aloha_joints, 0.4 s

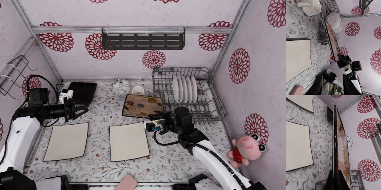R joints 22 62 40 -4 -29 -67, 287 -100 231, 56 74 -38, 64 -10 76, 7. L joints 9 75 67 -48 66 -35, 300 202 298, 38 -86 -33, 9 -32 94, 35. Camera -112 -56 896, 63 0 -78, 0 -100 0
[0.165, 1.305, 1.176, -0.841, 1.153, -0.609, 0.38, 0.379, 1.080, 0.695, -0.066, -0.499, -1.170, 0.08]

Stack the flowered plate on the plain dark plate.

[0.158, 1.305, 1.188, -0.955, 1.195, -0.568, 0.39, 0.547, 1.090, 0.678, 0.176, -0.539, -1.449, 0.00]
